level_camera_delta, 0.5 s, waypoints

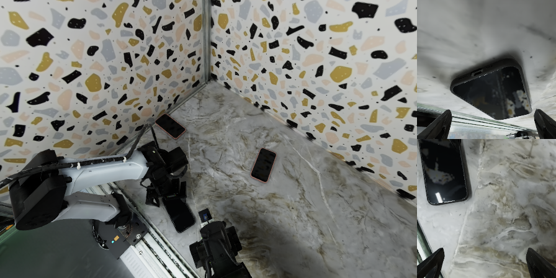R 12 691 45, -16 89 42, 93 -1 38, 93. L -137 728 168, 14 94 -31, 98 -10 15, 92. Camera 769, 0 86 51, 100 0 0

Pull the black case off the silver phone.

R491501507500497500500 L505506504504453513501
